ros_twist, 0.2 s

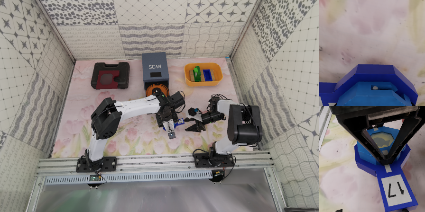R 177 -177 76, -7 85 -52, 99 0 -14, 52. L 188 -78 77, -1 -19 -98, -19 96 -18, 62. Camera -187 -10 941, 49 -2 -87, -4 -100 0

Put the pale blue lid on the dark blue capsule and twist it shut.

right_twist: {linear: {x: 0.029, y: -0.005, z: 0.035}, angular: {x: -0.04, y: -0.03, z: -0.15}}
right_gripper: {position: 0.052}
left_twist: {linear: {x: 0.074, y: -0.034, z: 0.093}, angular: {x: -0.42, y: -0.09, z: 0.03}}
left_gripper: {position: 0.051}
